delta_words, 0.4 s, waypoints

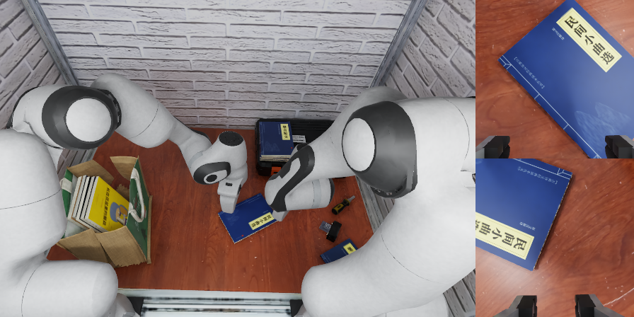R 201 827 459, -4 100 -8, 61 9 79, 29. L 16 831 503, 7 99 -7, -26 -5 -97, 75. Camera 891, 2 78 63, 100 -3 0

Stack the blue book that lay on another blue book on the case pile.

R left 77 down 15 near 68 tipaway 9 cw 19 tipleft 2 open 1 L right 7 down 7 away 17 cw 41 tipright 5 open 3
